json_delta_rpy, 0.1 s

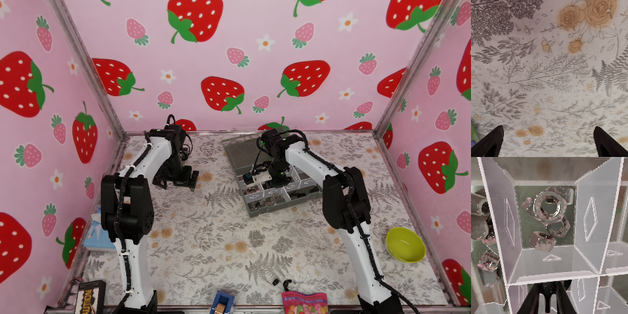R 445 -65 46, 8 17 -98, 96 26 12, 20. L 402 256 102, 0 0 -100, -12 -99 0, 96. Camera -124 46 900, 64 1 -77, 0 -100 -2

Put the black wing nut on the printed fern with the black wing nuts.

{"right": {"rotation": {"roll": 0.0, "pitch": -0.1, "yaw": -0.2}, "grip": 0.00}}
